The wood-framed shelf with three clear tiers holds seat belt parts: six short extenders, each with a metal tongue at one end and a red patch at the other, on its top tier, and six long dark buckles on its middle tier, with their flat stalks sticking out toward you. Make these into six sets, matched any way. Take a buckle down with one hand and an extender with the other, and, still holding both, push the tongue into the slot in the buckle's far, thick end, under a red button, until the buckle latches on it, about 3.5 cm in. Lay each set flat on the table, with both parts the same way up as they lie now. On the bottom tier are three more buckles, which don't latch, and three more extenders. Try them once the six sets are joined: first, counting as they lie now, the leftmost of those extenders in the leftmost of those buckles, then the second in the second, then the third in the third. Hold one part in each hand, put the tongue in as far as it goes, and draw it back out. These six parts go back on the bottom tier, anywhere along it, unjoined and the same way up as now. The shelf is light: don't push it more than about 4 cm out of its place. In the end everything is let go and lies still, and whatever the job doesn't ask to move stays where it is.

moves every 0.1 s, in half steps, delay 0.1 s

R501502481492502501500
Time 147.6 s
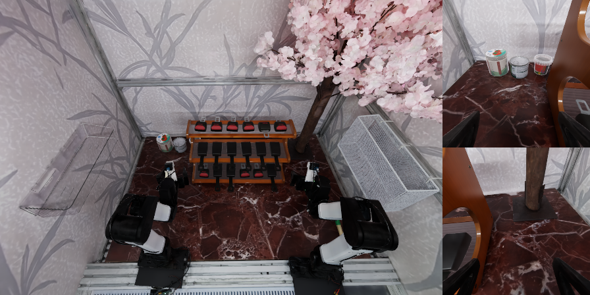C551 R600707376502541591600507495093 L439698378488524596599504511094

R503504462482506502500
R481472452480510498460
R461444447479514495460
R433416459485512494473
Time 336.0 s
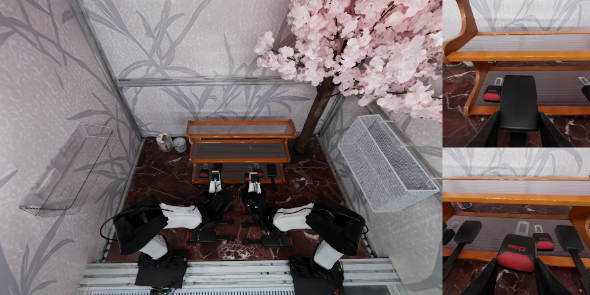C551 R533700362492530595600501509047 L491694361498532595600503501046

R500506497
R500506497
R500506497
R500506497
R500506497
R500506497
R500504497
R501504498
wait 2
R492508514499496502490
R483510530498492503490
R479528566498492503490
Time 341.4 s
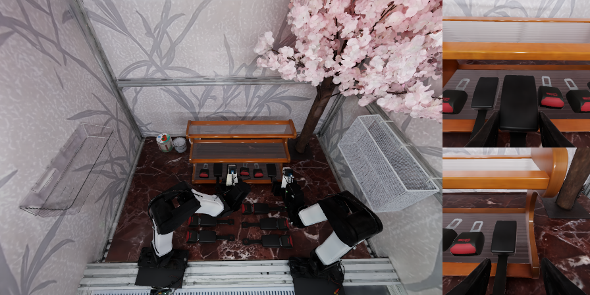C551 R576709372497537593600501503064 L509703373500537593600500500046

R559500486497492500500 L513542554504502498490
R541502488497496500500 L511542535504500498490
R511512485494494501500 L509540519502500501490
R496518485493492500500 L506538512499500504490
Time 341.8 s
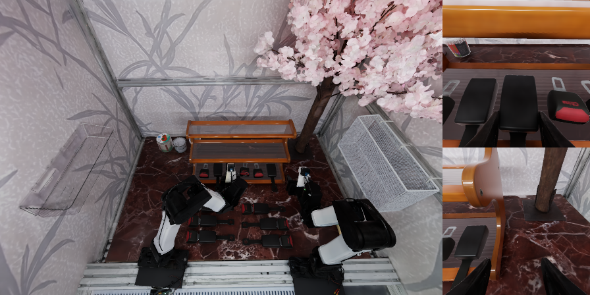C551 R590706372501535594600501499064 L509711380499536593600501500046

R489518485493492500500 L505524511
R489516485493494500500 L505514511
R491518486494494501500 L505508511
R491518486493494503500 L505508511
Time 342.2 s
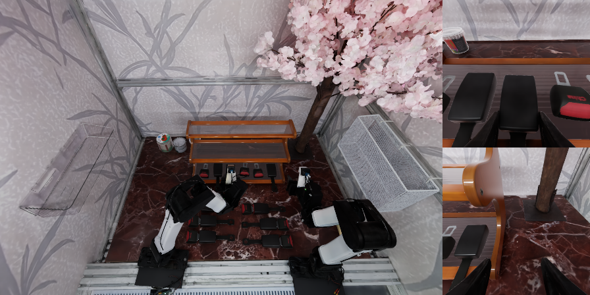C551 R590707371500535594600500500064 L509714380499537593600502500046

R491514489494494501500 L505508511
R494508495 L505510511
R497504498 L504508508
L502504504
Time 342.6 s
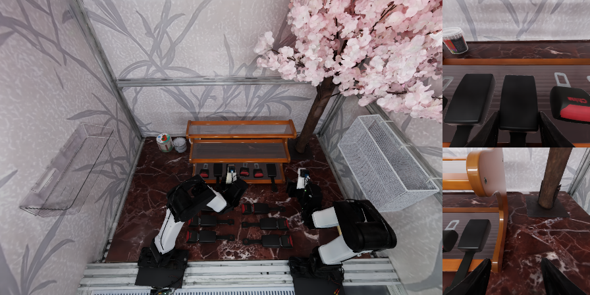C551 R589708370497538593600501503064 L509715381499537593600502500046

hold
hold
hold
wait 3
L500502500500500500517
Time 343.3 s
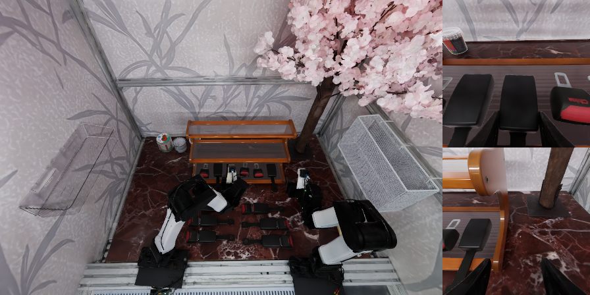C551 R589709370497538593600501503064 L510715382499537593600502500046

L500502500500500500517
L500502500500500500516
L498504499
L497508498
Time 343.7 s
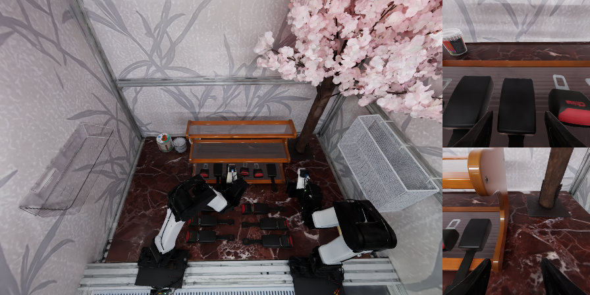C551 R589709370497538593600501503064 L510714382499536593600501500062

L497508498
L491504481496498505500
L486498465495494506500
L497490446496494509500
L509476433496492509500
L555468441500494507500
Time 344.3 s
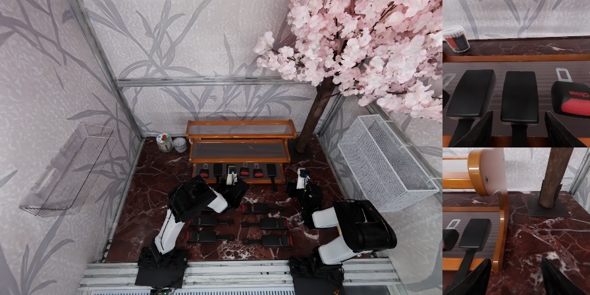C551 R589709370497538593600501503064 L510716378497538592600505501062

L587470459503494507500
L614474479504494505500
L616498483500496510500
L595514482498496513500
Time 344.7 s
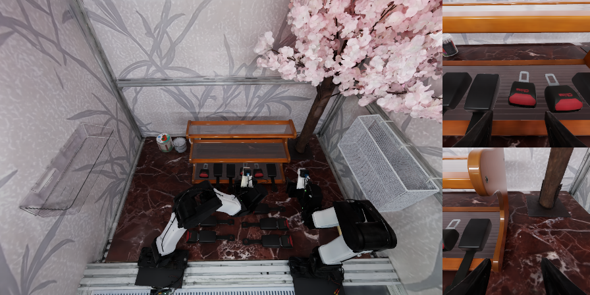C551 R589709370497538593600501503064 L529709374500535594600502500062

L578512485499496512500
L553504489500496507500
L540496492502498501500
L516498492
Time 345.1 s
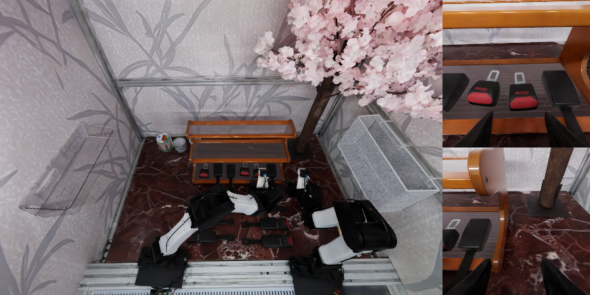C551 R589709370497538593600501503064 L545710373501535594600503498062

L503502490
L495506489501496506500
L495506489501496506500
L495504489501496506500
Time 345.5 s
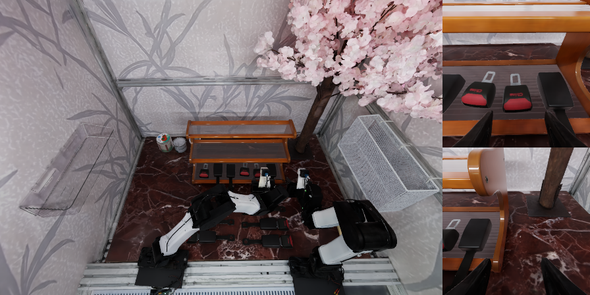C551 R589709370497538593600501503064 L546709374501535594600502499062

L498502489
L499500492
L499502494
L496502499
